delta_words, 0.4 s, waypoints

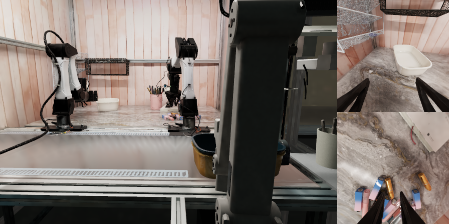R 34 205 1327, -2 97 23, 83 -11 55, 33. L -529 161 1366, -14 16 98, 99 -5 15, 94. Camera 278, 0 19 98, 100 0 0

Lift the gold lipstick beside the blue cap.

R down 10 near 12 tipnear 14 ccw 8 tipright 3 close 1
